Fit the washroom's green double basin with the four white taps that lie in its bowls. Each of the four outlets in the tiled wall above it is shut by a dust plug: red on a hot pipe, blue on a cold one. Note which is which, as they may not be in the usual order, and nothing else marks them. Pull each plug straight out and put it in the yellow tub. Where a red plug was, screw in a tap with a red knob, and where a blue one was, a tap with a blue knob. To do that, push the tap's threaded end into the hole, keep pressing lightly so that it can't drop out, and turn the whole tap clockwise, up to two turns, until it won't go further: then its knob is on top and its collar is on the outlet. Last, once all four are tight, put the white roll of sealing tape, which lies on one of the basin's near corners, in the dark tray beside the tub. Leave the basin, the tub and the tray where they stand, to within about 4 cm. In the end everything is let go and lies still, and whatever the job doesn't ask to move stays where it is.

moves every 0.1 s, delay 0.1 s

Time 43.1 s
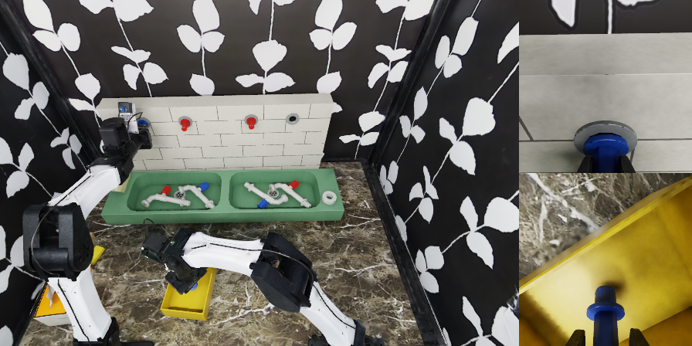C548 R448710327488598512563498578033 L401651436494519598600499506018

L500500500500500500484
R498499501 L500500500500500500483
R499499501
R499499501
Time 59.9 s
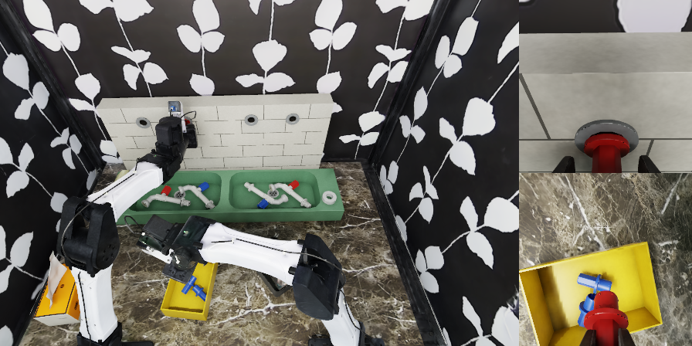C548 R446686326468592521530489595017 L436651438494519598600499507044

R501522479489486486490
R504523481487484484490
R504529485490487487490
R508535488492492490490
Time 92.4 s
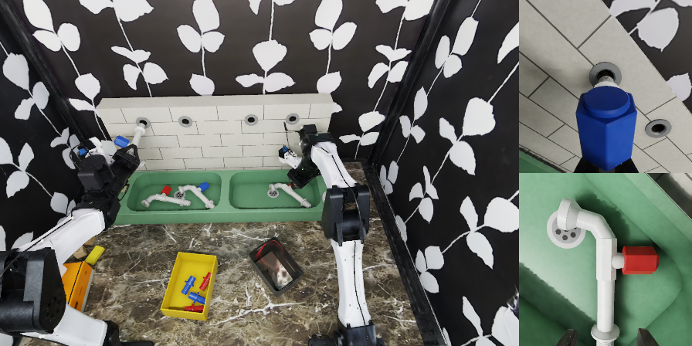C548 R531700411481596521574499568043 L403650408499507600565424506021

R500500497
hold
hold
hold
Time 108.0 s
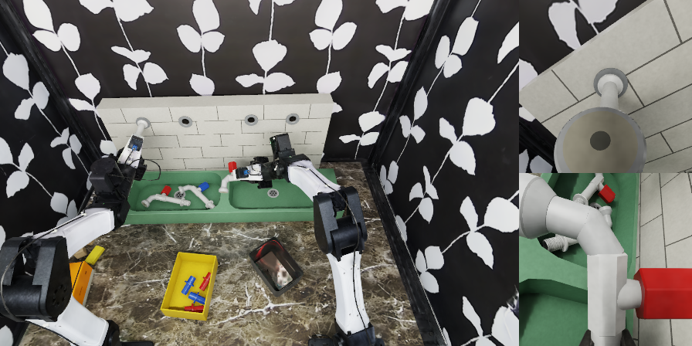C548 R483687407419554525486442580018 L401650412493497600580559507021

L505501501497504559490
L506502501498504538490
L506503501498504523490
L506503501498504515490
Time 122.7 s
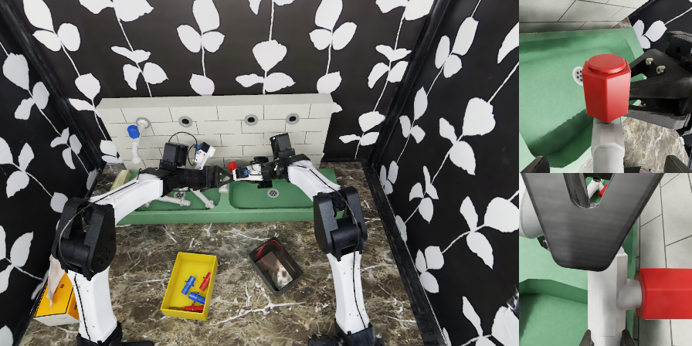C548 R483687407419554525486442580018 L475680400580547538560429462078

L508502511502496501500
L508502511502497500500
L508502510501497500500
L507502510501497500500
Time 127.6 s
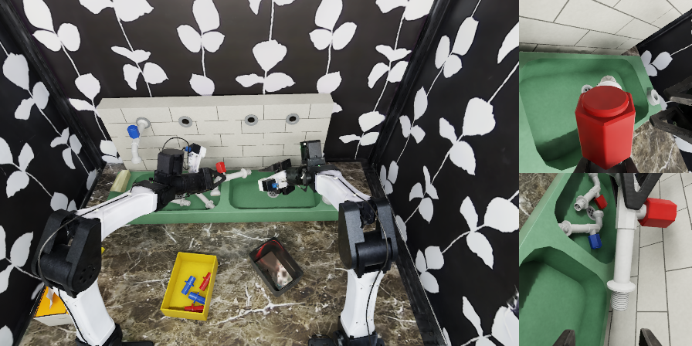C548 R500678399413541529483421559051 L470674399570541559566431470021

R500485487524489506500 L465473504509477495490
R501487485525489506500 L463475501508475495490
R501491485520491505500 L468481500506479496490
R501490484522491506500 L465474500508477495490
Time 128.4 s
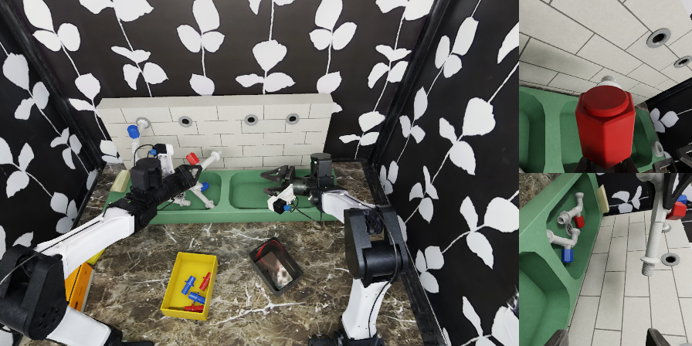C548 R501675392405519526486403521056 L453659396544527586571431485021

R502486474532487507500 L463476508511470493490
R502485475533487507500 L468481513511469493490
R503486475533488506500 L472485516511470492490
R503491479527490505500 L477489519509475493490
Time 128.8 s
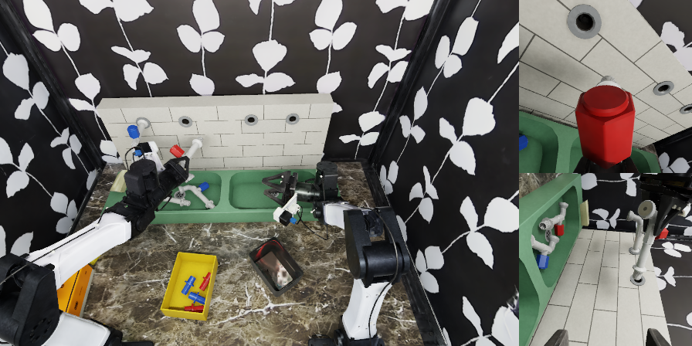C548 R502672387402505519493401493056 L444652399522516596571429495021

R503498483519492504500 L481497521506481494490
R503503488512494503500 L486497519504486495490
R503506490507495502500 L490491516505489495490
R503507492505497501500 L491488514506491495490
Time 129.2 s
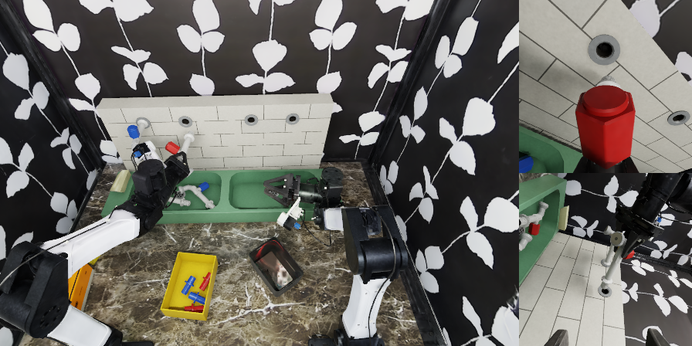C548 R502668383401497512499404471056 L440653404508512599569428503021

R503509493503498501500 L492490512505492496490
R503511494502498501500 L492494512504492496490
R503513495501498501500 L493496512503493496490
R503513496 L493496510503493496490
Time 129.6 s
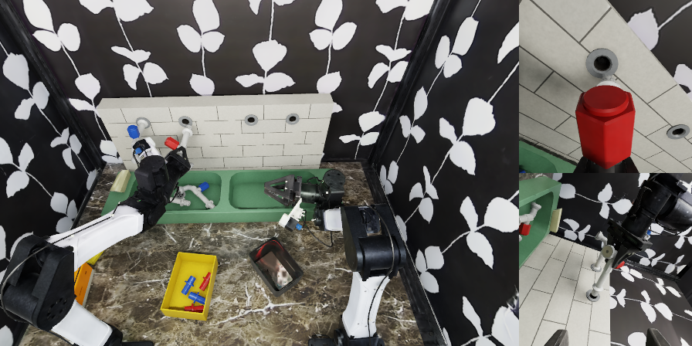C548 R502666381400495508502407463056 L440651408505509599569427504021

R502512496 L493496507503494497490
R502512497 L493495504503495497490
R502513498496501500500 L493495503503495497490
R502513499496501500500 L494496503502496497490
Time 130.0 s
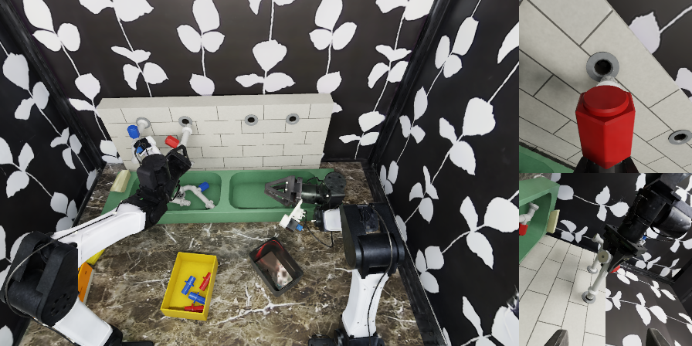C548 R502666381400494506503408461056 L440651409503509600568427504021

R502513499496501500500 L495497503502496497490
R502511500496501500500 L495497502502496497490
R501508501 L497499502501497498490
R501504501 L498499501
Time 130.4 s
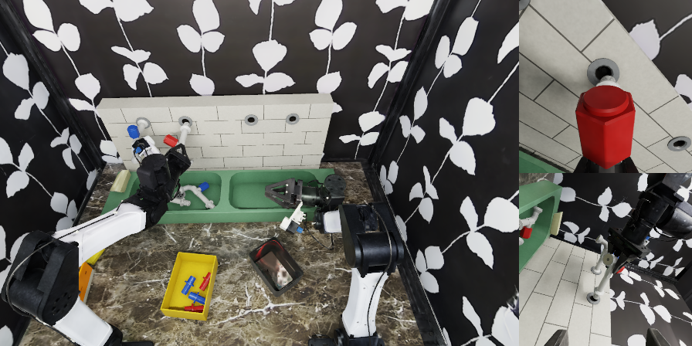C548 R503669380400495507503407463056 L439650410501507600567426505021

hold
hold
hold
hold
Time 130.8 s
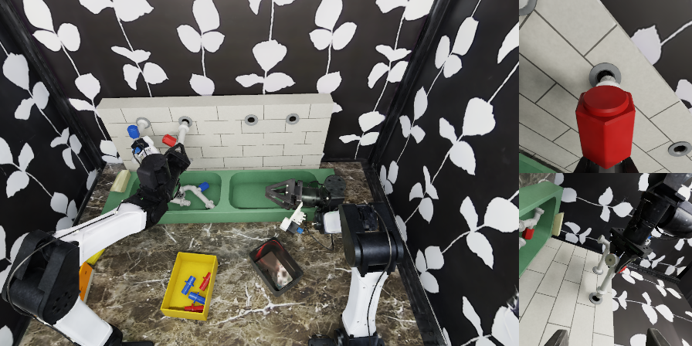C548 R503669380400495507502407464056 L438650410499506600566425506021

L501503502500499501490
L501505504500498503490
L501505505499498502490
L501503504
L501499502
L501500501
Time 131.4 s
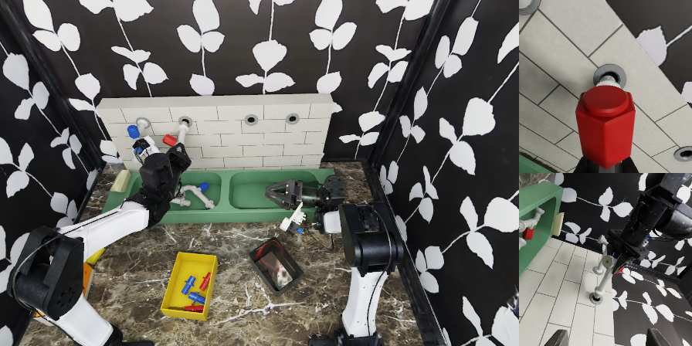C548 R503669380400495507502407464056 L438651412497507600566425507021

L501502501
L501504501
L501504501
L501503501
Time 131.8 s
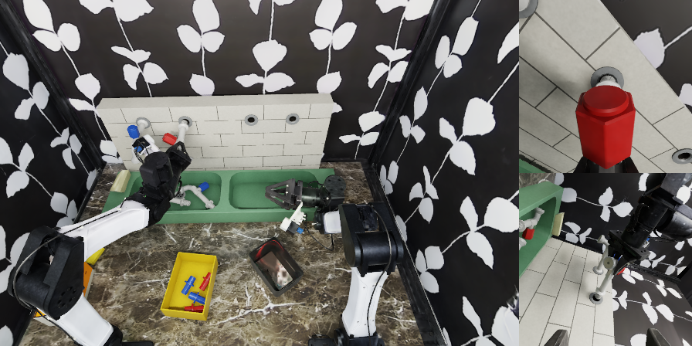C548 R503669380400495507502407464056 L438650412497506600566425507021

L501503501
L500503501
L500504500
L500504501
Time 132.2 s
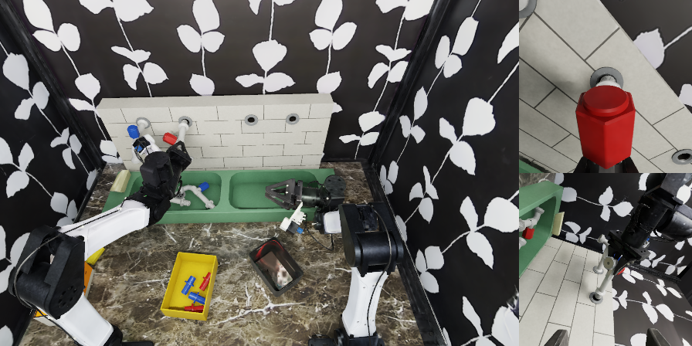C548 R503669380400495507502407464056 L438650412497506600566425507021

L501503501
L501503501
L501502501
hold
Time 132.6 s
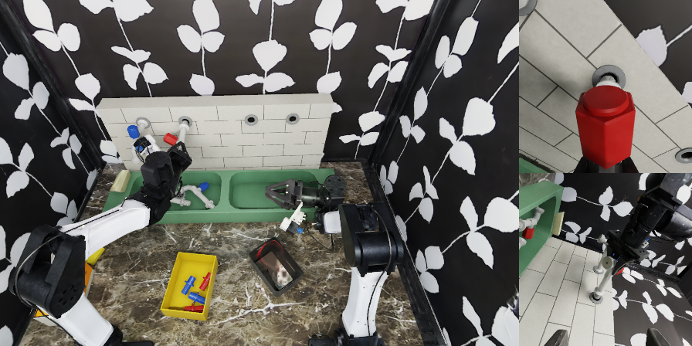C548 R503669380400495507502407464056 L438651413497507600567426508021

hold
L500499501
L500499502
hold
L502501502
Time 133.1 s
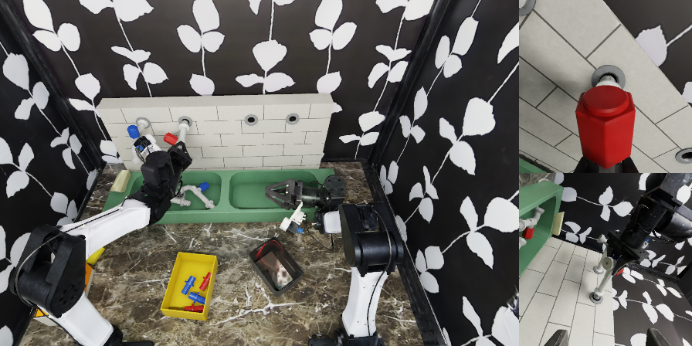C548 R503669380400495507502407464056 L438651413497507600567426508021

L501501502
L501501503
L501500503
L501500502
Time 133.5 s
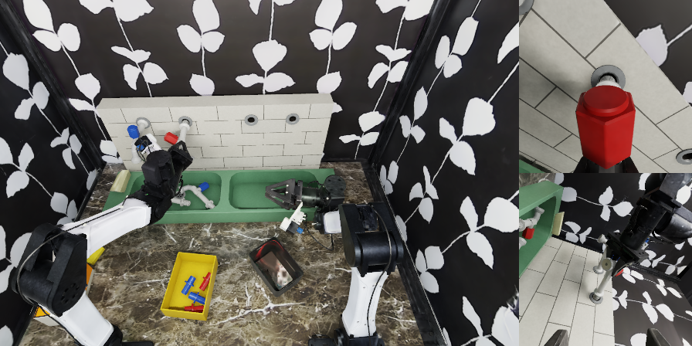C548 R503669380400495507502407464056 L438651414497507600567426508021

hold
hold
hold
L500500503500500504490
L500500506500500508490
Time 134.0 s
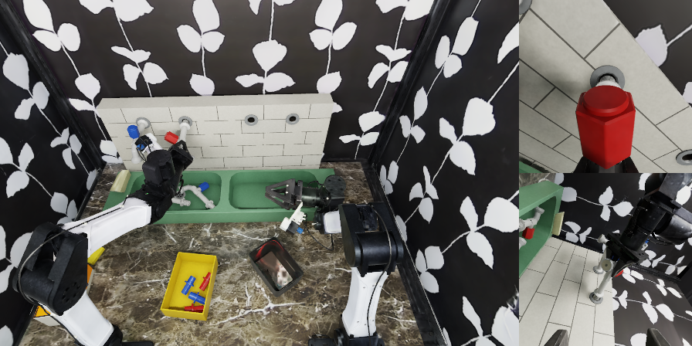C548 R503669380400495507502407464056 L438651414497507600567426508021

L500500508500500509490
L500500509500501507490
L500500507500501506490
L500500507500501505490
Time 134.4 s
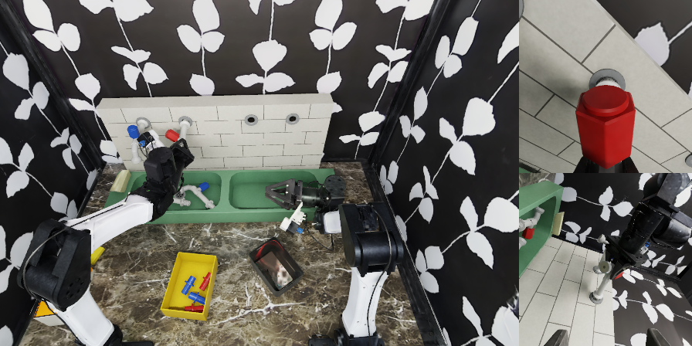C548 R503669380400495507502407464056 L438651416496507600572431508021

L500500506500501505490
L500501506500501506490
L500500504500501507490
L500500504500501509490
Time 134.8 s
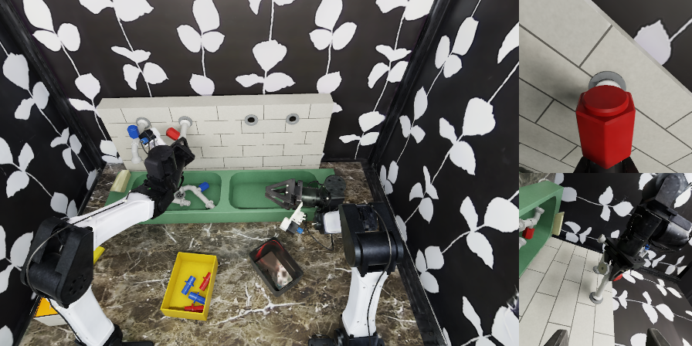C548 R503669380400495507502407464056 L438651418495507600576435508021

L500500504500501511490
L500500504500501513490
L500500504500501514490
L500500504500501516490
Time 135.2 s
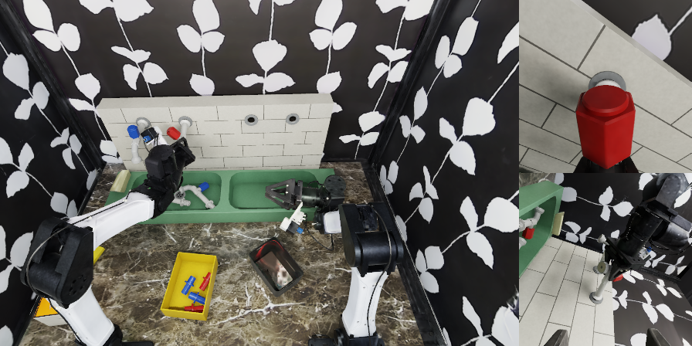C548 R503669380400495507502407464056 L438651418495507600582444508021

L500500504500500520490
L500500504500500524490
L500500504500500526490
L500500504500500528490
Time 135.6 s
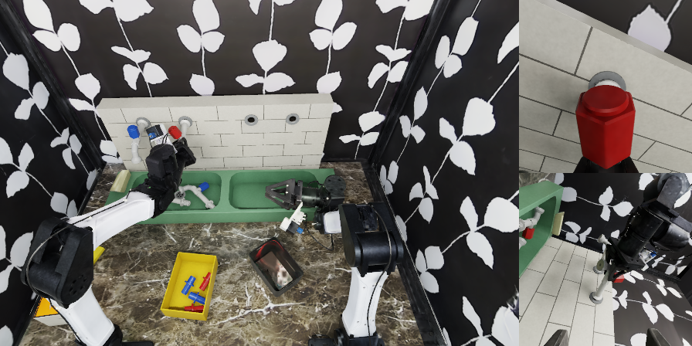C548 R503669380400495507502407464056 L438650418494507600592461508021

L500500504500500528490
L500500504500500528490
L500501504500500528490
L500501504500500529490
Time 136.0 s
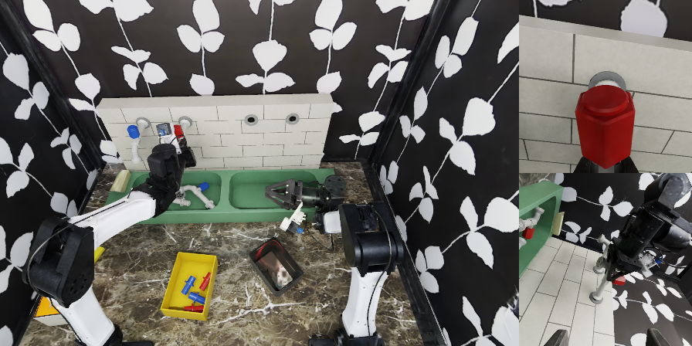C548 R503669380400495507502407464056 L437650418493507600599487508021

L500501504500500529490
L500501504500501529490
L500501504500501528490
L500501504500500528490
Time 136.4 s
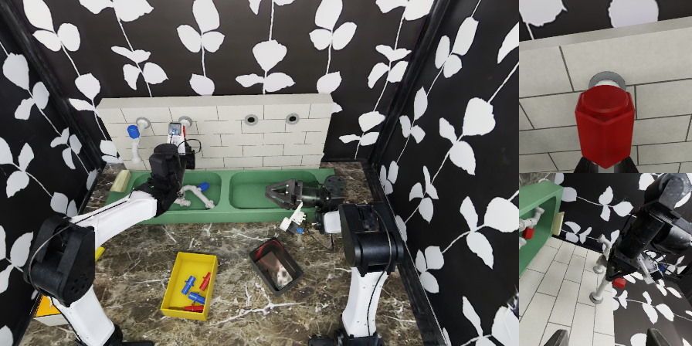C548 R503669380400495507502407464056 L437650418492507599599515507021

L500501503501500528490
L500501503501500528490
L500501503501500528490
L500501503501500528490
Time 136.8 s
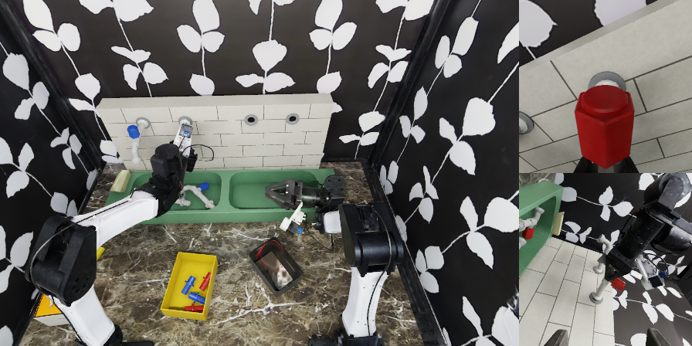C548 R503669380400495507502407464056 L437650418491506599591542506021

L500501503501500528490
L500501503501500528490
L499501502501500528490
L499501500501500528490
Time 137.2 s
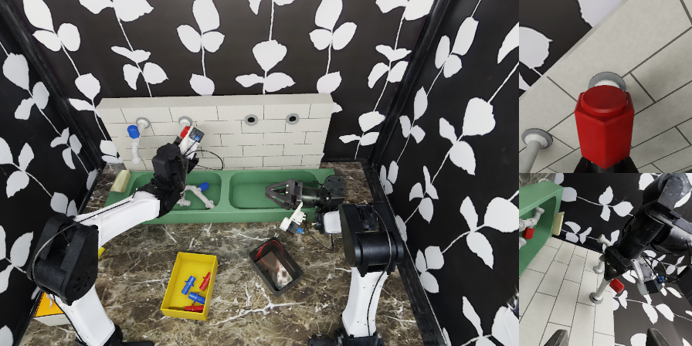C548 R503669380400495507502407464056 L437649418490505599575566504021

L499501498501501527490
L499502495501501527490
L500502493502500526490
L500501492502500525490
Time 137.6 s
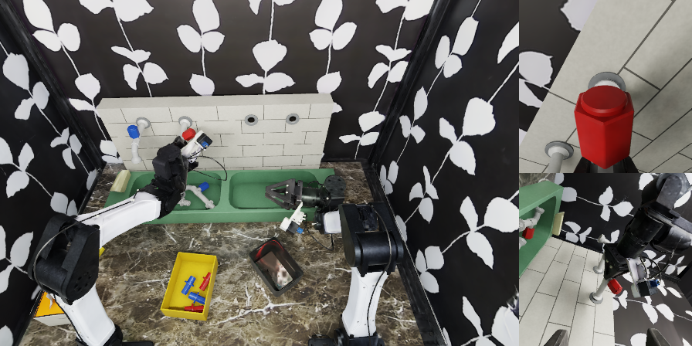C548 R503669380400495507502407464056 L436649418491503600554584502021

L499501493501500517490
L498501493501499510490
L498501493501499505490
L498501493
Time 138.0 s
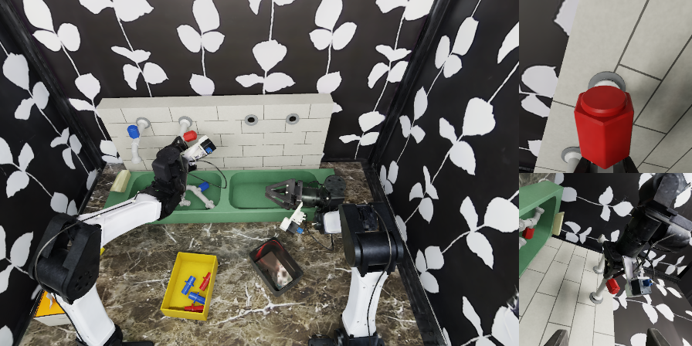C548 R503669380400495507502407464056 L436649418491502600539592502021

L498501493
L498501493
L498501493
L498501493
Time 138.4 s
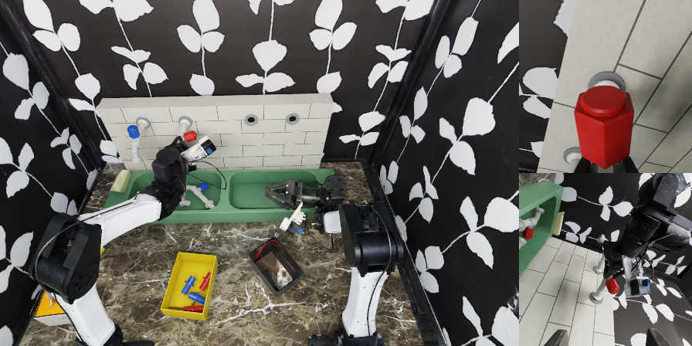C548 R503669380400495507502407464056 L436649418491502600537593501021

L498501493
L498501493
L498501493
L498501493
L498501493
L498501493501499499540
L498501493501499499540
L498501493501499498540
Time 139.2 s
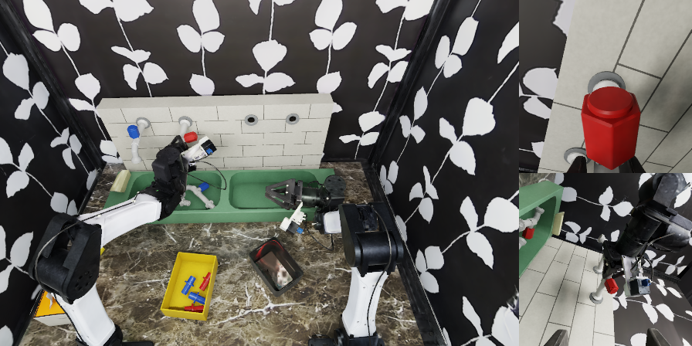C548 R503669380400495507502407464056 L436650418491502600536593501043

L499497494502499498537
L500493496502500498531
L500491497503500498514
L499493498
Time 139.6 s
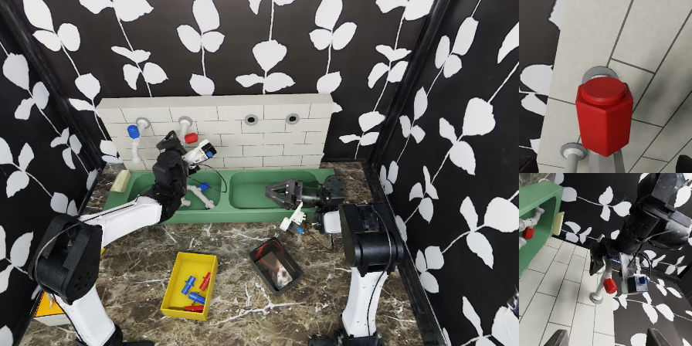C548 R503669380400495507502407464056 L436650417491502600536593502093

L499498499
L500502500
L499506497499501493500
L497507494500503487500
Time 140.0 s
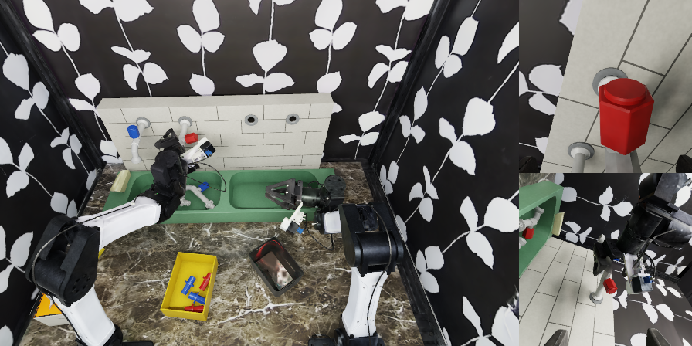C548 R503669380400495507502407464056 L436649416490500600537593504093

L496508491501504481500
L496505491502505478500
L499500495504505460500
L499498499505503443500
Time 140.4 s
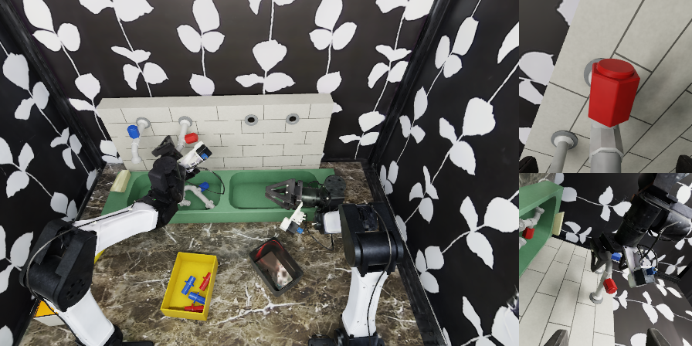C548 R503669380400495507502407464056 L435652413493501600552585503093

L499497502506501430500
L499498502505500423500
L498499502505500420500
L498500502505501418500
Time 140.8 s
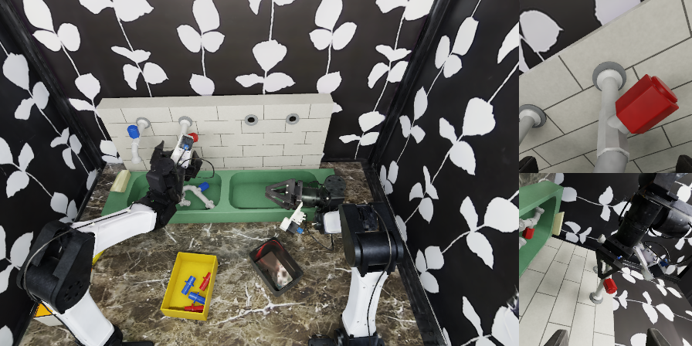C548 R503669380400495507502407464056 L436652412492499600592537508093

L498500502505501417500
L498501502504501417500
L498501502504500417500
L498501502504500417500
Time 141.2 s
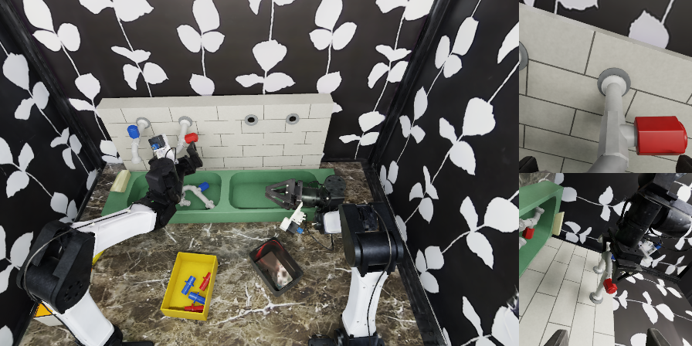C548 R503669380400495507502407464056 L436652412489499599591460509093

L501500502503501436500
L504499502502502456500
L506498502501503472500
L509498503501504480500
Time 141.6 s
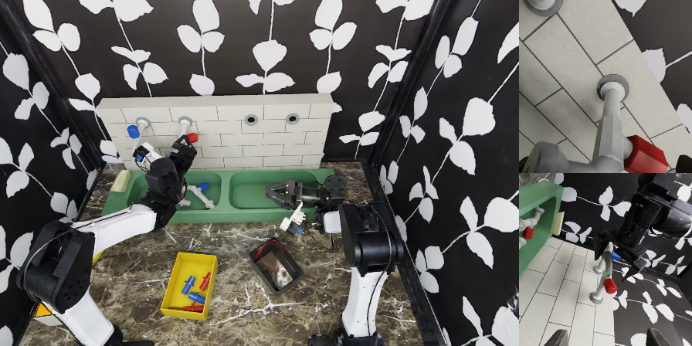C548 R503669380400495507502407464056 L437652412488501599552415507093

L507498503501503487500
L506497503501503469481
L505498503502503450481
L505498503502503434467
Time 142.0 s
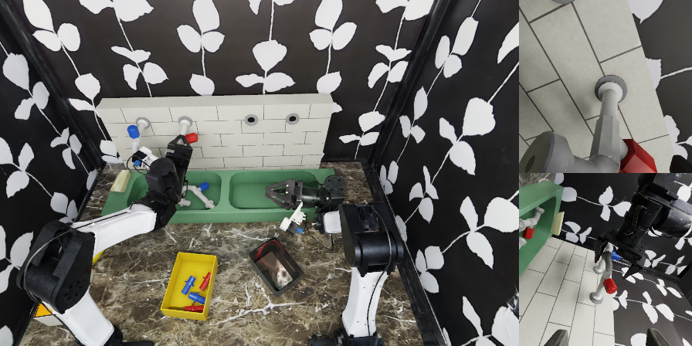C548 R503669380400495507502407464056 L437651412488501599530405505081

L505499503502502426477
L503500503502502445472
L502500503501502465483
L502501503500502483460
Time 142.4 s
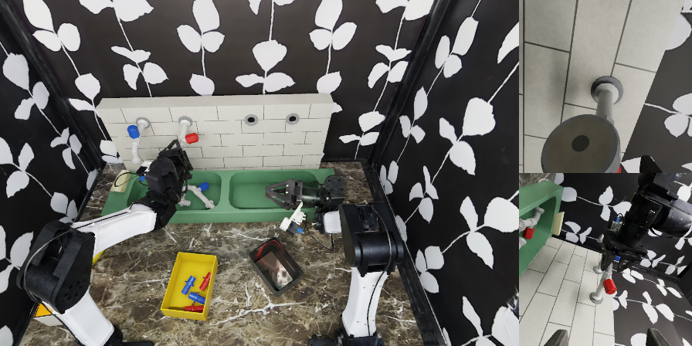C548 R503669380400495507502407464056 L438650412489503599471404500042

L502502503500502492463
L502502503499502496480
L502502503499502499482
L502501503499502500482
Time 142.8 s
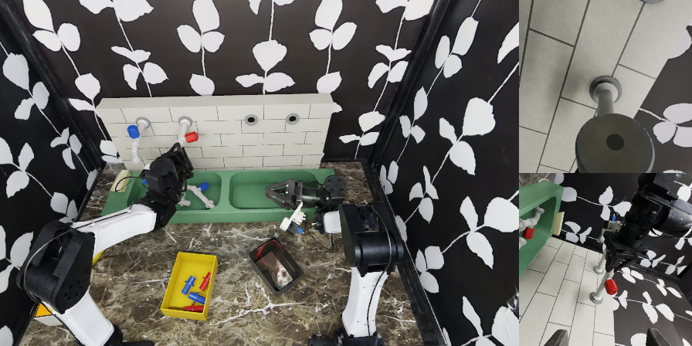C548 R503669380400495507502407464056 L438650412490504599460408499019

L502501503500502501482
L503501503499502524490
L503500502499502547490
L503500502498502567490
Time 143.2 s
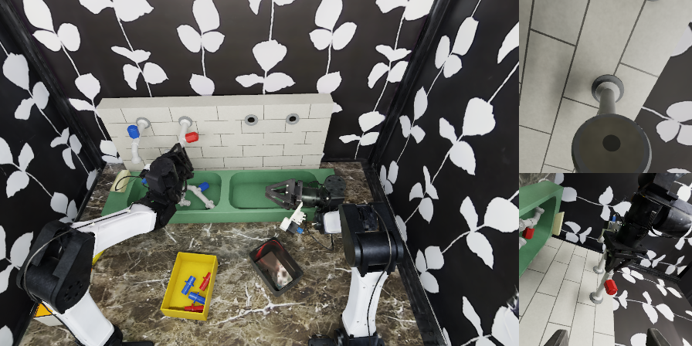C548 R503669380400495507502407464056 L438651412491504599468405501019

L503500502498502577490
L504500502497501582490
L504501502497501585490
L503501503497501587490
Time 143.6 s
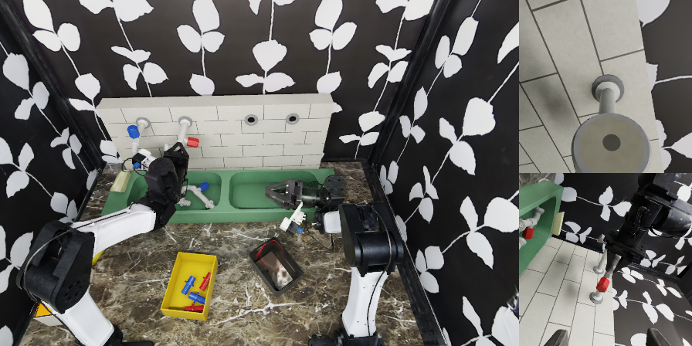C548 R503669380400495507502407464056 L438651413490501599533406504019

L502502503497501588490
L502503503496501589490
L503504503496501589490
L503504503496500589490
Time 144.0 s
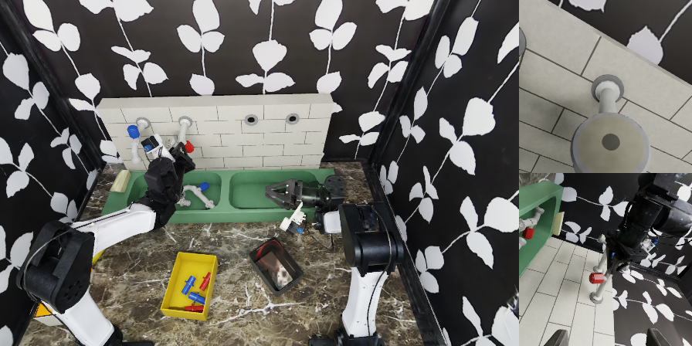C548 R503669380400495507502407464056 L437650413492497600591458506019

L503505502496500589490
L502505502496500588490
L501506503496499588490
L500506503496498588490
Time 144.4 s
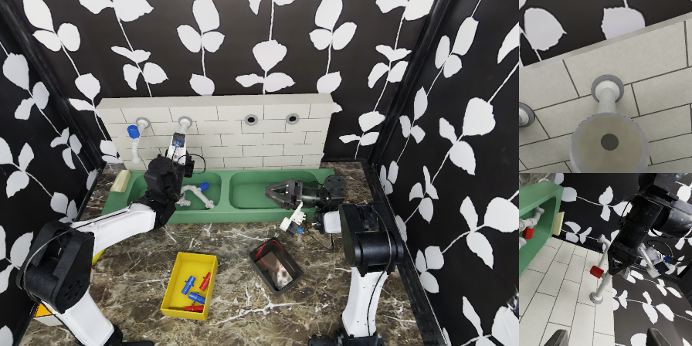C548 R503669380400495507502407464056 L437649413496495600593537505019

L500506503496498589490
L499506503496498565490
L499506502497498542490
L498506502497498523490
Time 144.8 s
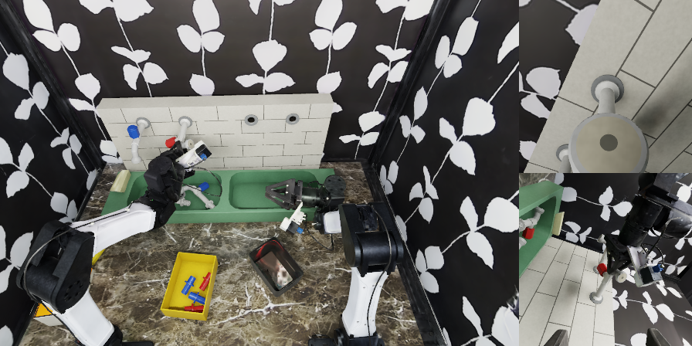C548 R503669380400495507502407464056 L437649413500497600545589503019

L498506502498498513490
L498506502498498508490
L498505502498498505490
L498506502498498503490
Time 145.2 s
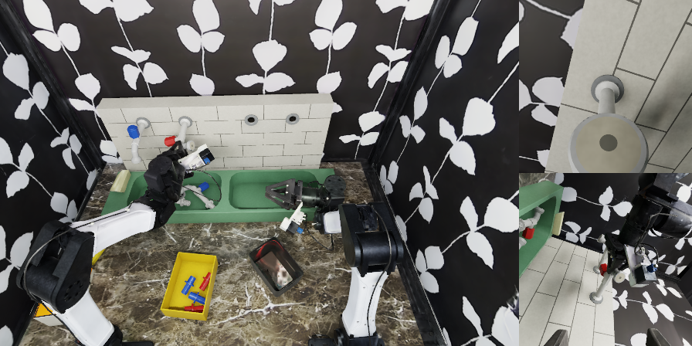C548 R503669380400495507502407464056 L437649413501498600533594502019

L498505502498498502490
L498505502
L498505502
L498506502
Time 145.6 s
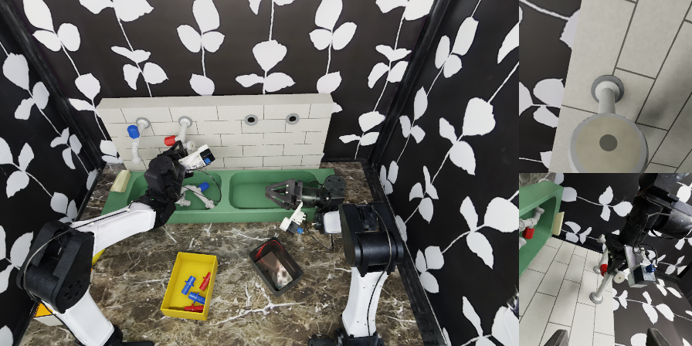C548 R503669380400495507502407464056 L438648413500498600531595502019

L498506501
L499505501
L500505500
L500505500
